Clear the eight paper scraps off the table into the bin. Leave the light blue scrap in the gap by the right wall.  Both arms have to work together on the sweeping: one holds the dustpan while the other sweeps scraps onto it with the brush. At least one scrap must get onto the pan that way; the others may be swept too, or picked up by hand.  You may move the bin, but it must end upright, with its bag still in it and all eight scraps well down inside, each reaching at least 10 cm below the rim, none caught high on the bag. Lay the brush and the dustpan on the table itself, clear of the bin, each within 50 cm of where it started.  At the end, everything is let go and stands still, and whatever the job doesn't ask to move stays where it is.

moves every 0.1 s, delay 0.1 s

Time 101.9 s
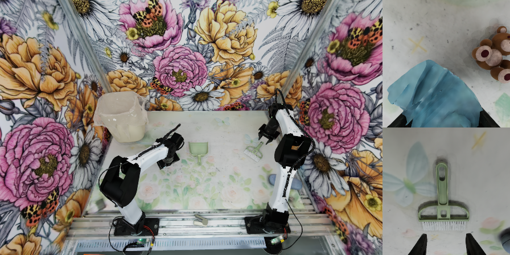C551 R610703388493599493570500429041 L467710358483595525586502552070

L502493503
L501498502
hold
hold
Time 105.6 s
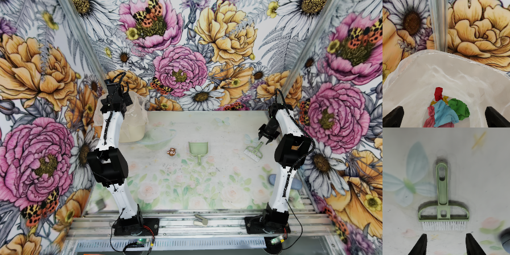C551 R610703388493599493570500429041 L399648420455545577586500550092

L507481487
L511471479
L515462472
L512463472
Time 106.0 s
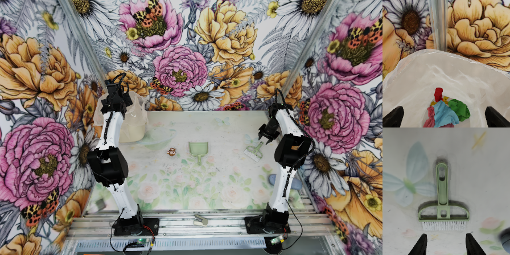C551 R610703388493599493570500429041 L399648420455545577587500550092

L511469478
L508479484
L506487488
L506487489
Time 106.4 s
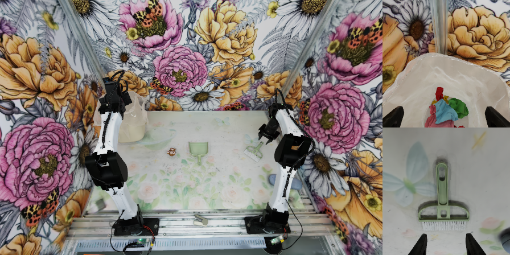C551 R610703388493599493570500429041 L401642416455543578587500550092

L506486489
L505485490
L503483492
L501486495
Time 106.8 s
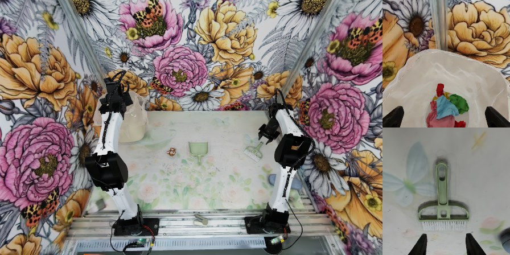C551 R610703388493599493570500429041 L402642414455545577587501550092

L499492498
L500498501
L500502502
L500502502
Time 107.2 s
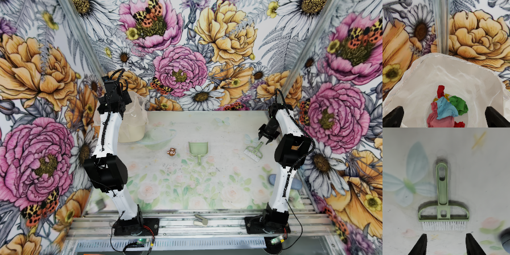C551 R610703388493599493570500429041 L402639413454543578586500551093

L500502502
L500502502
L500502502
L500501502
L500502502
L500502502
L500503502
L500503502
